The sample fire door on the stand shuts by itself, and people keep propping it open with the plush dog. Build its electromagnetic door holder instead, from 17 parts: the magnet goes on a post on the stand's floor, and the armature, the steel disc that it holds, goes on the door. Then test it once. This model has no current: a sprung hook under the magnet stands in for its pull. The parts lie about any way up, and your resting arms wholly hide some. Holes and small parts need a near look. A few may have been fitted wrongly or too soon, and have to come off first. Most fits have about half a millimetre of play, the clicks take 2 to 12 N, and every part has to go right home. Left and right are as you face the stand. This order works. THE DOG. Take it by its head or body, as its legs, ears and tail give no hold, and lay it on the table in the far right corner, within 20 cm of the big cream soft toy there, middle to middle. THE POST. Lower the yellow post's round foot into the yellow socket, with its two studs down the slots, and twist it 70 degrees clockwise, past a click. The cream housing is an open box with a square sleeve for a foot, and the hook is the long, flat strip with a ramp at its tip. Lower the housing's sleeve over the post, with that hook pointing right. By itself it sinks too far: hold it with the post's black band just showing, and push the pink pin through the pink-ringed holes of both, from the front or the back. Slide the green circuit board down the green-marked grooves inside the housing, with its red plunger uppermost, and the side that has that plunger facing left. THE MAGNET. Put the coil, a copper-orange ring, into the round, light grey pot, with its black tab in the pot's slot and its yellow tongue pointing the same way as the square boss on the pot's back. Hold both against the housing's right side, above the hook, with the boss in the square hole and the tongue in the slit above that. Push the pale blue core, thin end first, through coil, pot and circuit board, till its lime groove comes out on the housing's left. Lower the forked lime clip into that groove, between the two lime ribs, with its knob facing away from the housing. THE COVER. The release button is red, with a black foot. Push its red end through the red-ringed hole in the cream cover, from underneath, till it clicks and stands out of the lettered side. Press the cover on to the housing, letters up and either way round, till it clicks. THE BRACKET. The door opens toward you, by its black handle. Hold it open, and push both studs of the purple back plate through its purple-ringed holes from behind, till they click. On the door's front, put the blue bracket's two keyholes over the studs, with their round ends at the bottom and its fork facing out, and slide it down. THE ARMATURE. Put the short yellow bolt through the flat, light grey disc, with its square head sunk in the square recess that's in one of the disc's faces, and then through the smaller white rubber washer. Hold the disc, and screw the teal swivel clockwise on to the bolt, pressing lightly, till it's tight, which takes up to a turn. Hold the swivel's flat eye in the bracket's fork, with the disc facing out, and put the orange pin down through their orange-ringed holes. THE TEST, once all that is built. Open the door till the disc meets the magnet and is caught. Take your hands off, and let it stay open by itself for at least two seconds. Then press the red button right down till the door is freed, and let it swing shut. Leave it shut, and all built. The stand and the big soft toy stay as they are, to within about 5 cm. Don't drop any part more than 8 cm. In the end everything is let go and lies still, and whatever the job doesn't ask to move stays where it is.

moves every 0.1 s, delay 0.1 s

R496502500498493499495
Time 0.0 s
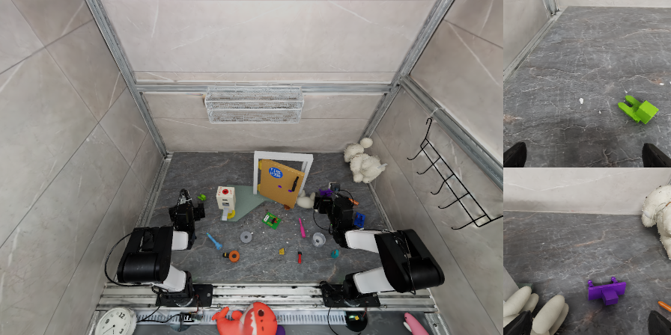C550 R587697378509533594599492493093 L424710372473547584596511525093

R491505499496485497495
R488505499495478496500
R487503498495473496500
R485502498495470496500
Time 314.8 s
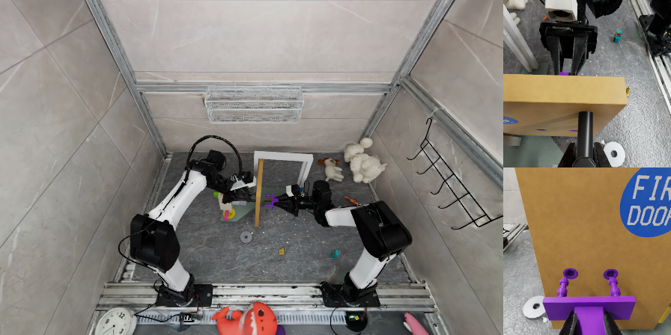C550 R523685361401511512511496599022 L500668355579560493491500400012

R491505503495501499490
R494506503496502499490
R497506503496502499490
R499506504496502499490
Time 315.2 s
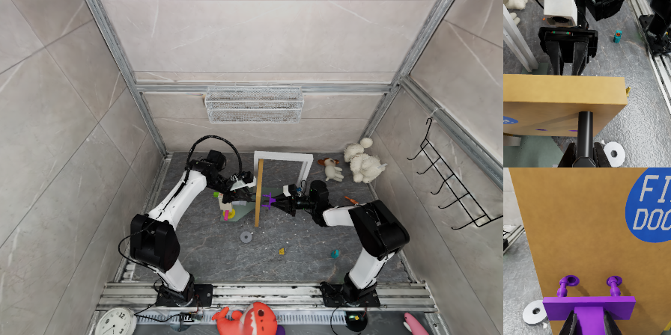C550 R521684361401511511511496599022 L500668355579560493491500400012

R500506504496502498490
R500506503496502498490
R500506503496502498490
R500506502496501499490
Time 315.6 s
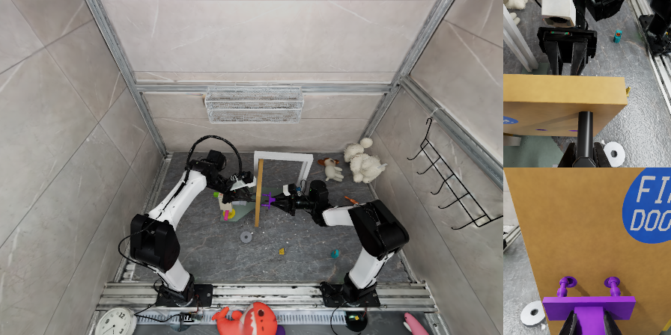C550 R521684362401511512512496599022 L500668355579560493491500400012

R500505501497501499490
R500504500
R500502500
hold
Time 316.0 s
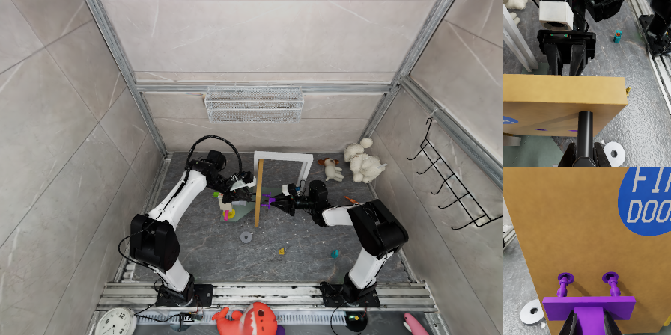C550 R521686362402512513513499599022 L500668355579560493491500400012

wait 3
R499501500500499500490
R498502500500498499490
R497502501
R496502501500497499490
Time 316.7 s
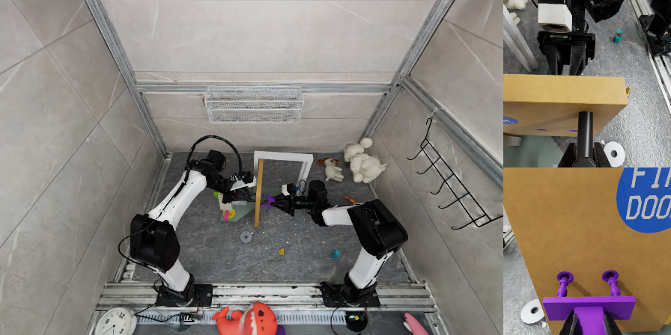C550 R520686362402513513513500599022 L500668355579560493491500400012

R497502500
R499502499
R500501497
R500500497
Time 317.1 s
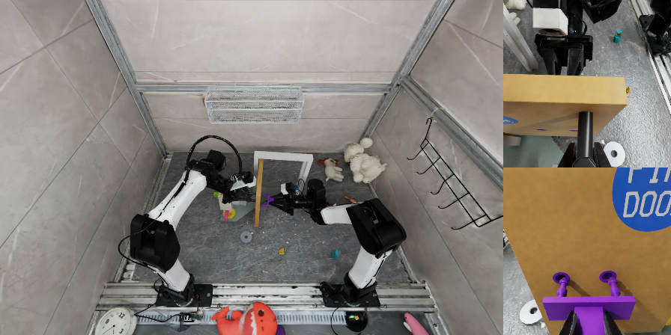C550 R520687363402514512512501599022 L500668355579560493491500400012

R500500497
R500499497
R500499497
R500499498
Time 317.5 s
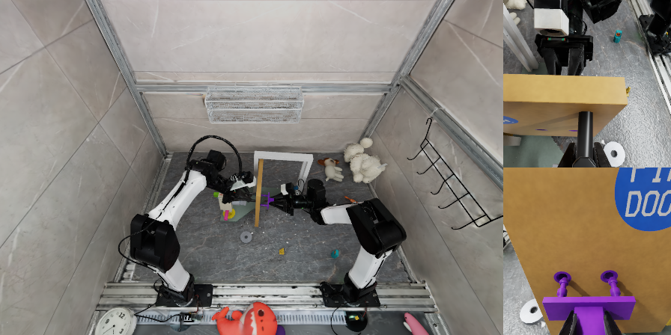C550 R520687363402514511512500599022 L500668355579560493491500400012

hold
hold
hold
hold
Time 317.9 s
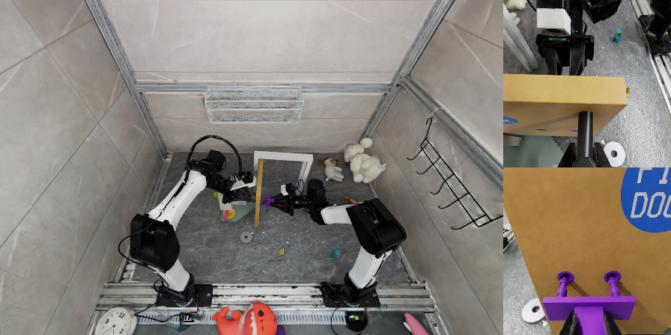C550 R520687362401514510510500599022 L500668355579560493491500400012

hold
R499500501
R498500501
R497501501
R497501500
R496501500
R496500501
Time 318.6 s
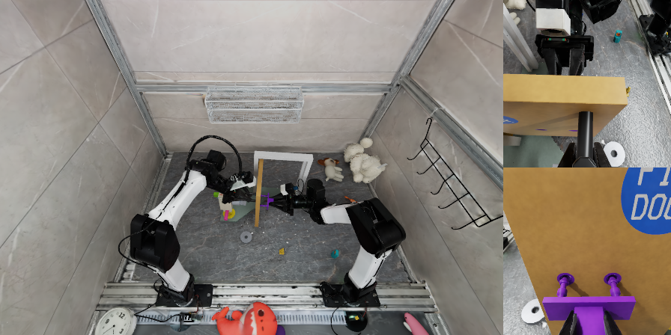C550 R519687362401514510510500600022 L500668355579560493491500400012

R496500501
R495501502
R495501501
R495500502
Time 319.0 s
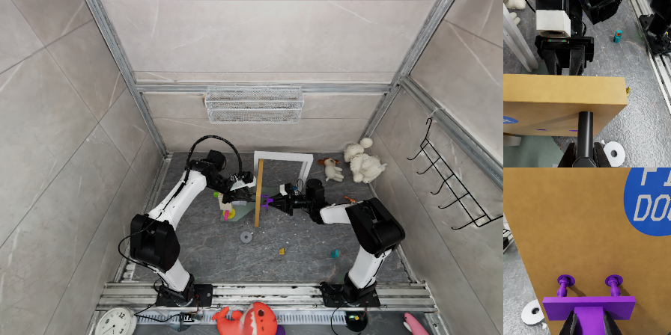C550 R518687362401514509509499600022 L500668355579560493491500400012

R496499501
R496500501
R497500501
R497500501
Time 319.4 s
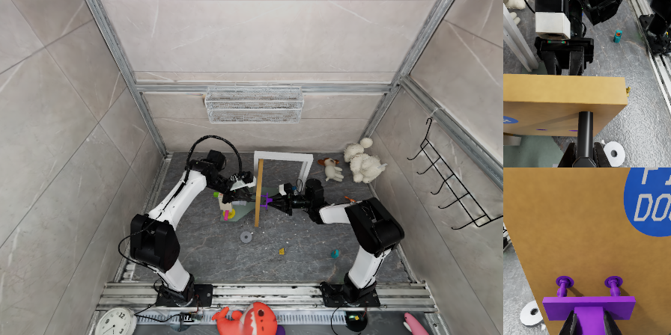C550 R518687363401514510510499600022 L500668355579561493491500400012

R498500500
hold
hold
hold
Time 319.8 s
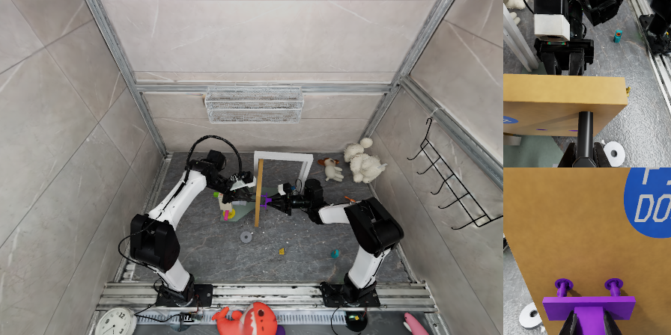C550 R517687363401514510510500599022 L500668355579561493491500400012

hold
R498499500
R496500500
R492500501
R490499501
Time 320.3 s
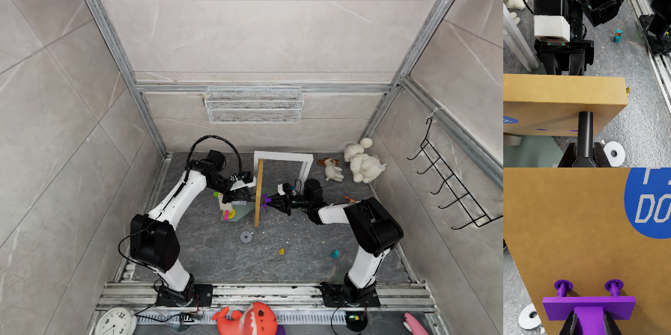C550 R517687363402514510510500599022 L500668355579561493491500400012

R488499501
R488499501
R492499501
R493499501
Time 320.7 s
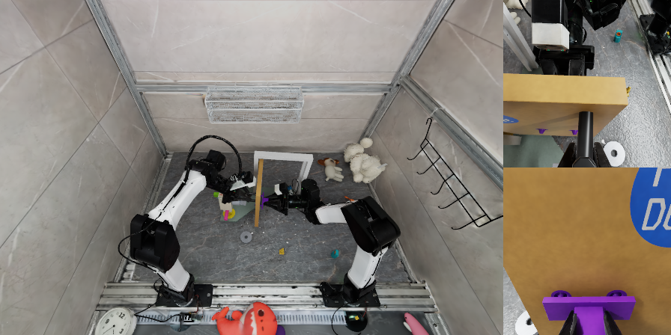C550 R513687363402514511511500599022 L500668355579561493491500400012

R492499501
R494499500500500500514
R496499500500500500506
R498499500500500500505
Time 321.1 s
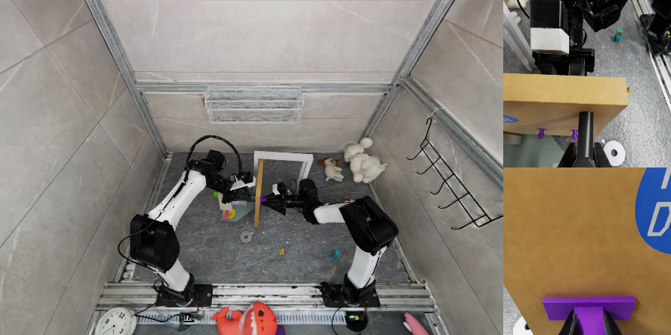C550 R511687363401514510510500599026 L499668355579561493491500400012

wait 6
R499499501 L502499498
R498499501 L504499497500501499490
R498498500501500500500 L504498497
R497498499 L505498496
R497498499501499501500 L506497496500502498490
R496497498 L507497496500502497490
R496497498 L507497496500502497490
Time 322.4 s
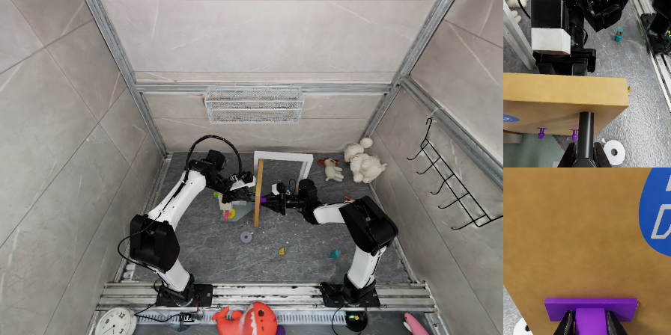C550 R511687363401514510510500599028 L499668355579561494492500400012

R496498498 L506497496500502498490
R497498498 L507497496500502498490
R497497498 L507497496500502498490
R497498498 L506497496500502498490
R497498498 L506497496500502498490
R497498498 L506497496500502498490
R497498498 L506497496500502498490
R497498498 L506497496500502498490
R497498498 L504498497
R497498498 L504498498
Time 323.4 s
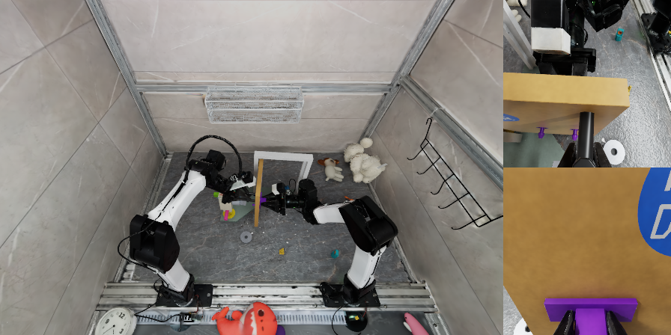C550 R511687363401514510510500599028 L499668355579562494492500400012

R497498498 L504498498
R497498498 L503498498
R497498498 L503498498
R497498498 L503498498
R497498498 L503498498
R497498498 L503498498
R497498498 L503498498
R497498498 L503498499
R497498498 L503498498
R497498498 L502498499
R497498498 L502498499
R497498498 L502498499
R498499499 L501499499
R500500499500500500500 L500499499500500500490
R510502496500499499500
R520505493499498498500
R530505492498499498500
R537505489496500498500
R543505493493506496519
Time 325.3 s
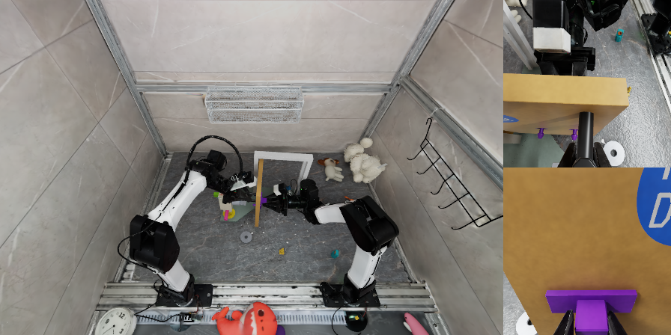C550 R514688363402515510510501599028 L500668355579561494492500400012

R544505495491511494519
R544508494487515493511
R546513493484518492500
R547519492480520491500
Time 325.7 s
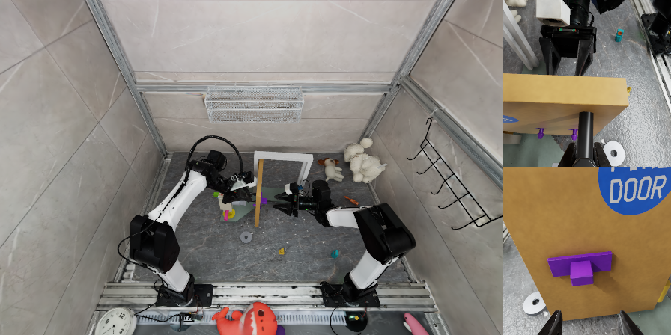C550 R526688363404519519521506598046 L500668355579561494492500400012

R547521492478521491500
R547522491478522491500
R547523489478521491500
R547524488478521491500
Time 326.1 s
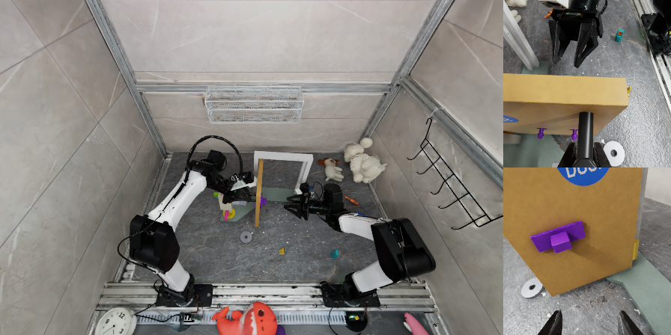C550 R539690362411530535541518590046 L500668355579561494492500400012

R547524487478521491500
R546520489479521491500 L504501499500495500490
R546516490481521492500 L510502498500490501490
R546517489481521492500 L521501498500483501490
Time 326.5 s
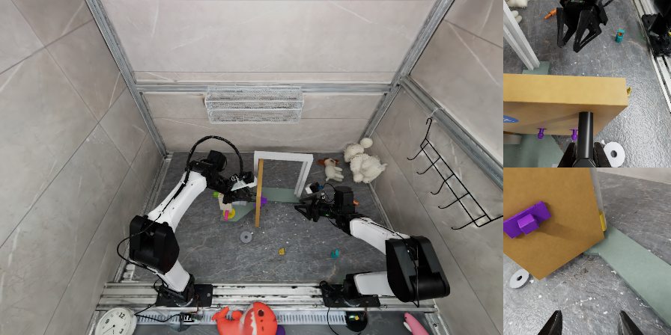C550 R551692362422542547560526576046 L501668355579561495494500400012

R546516489481521492500 L530501498499477502490
R545516488481521492500 L537501500498473502490
R545514489482521492500 L542501502498471501490
R545512488482521492500 L545500506498470501490
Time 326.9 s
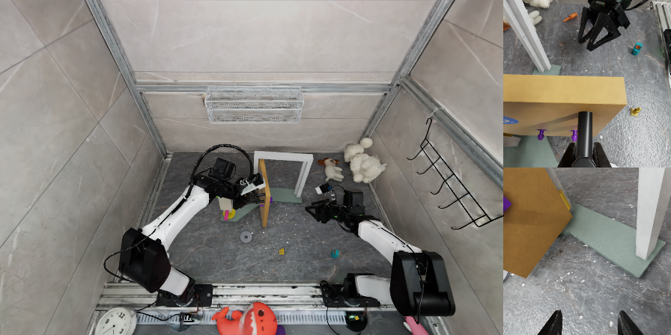C550 R564695361437555554576530558046 L509668354579561511514501401012

R545512488483521492500 L546500509499470500490
R545513487482521493500 L546500513499470500490
R545514486482521493500 L547500517500470498490
R545514486482521493500 L547500522500470498490
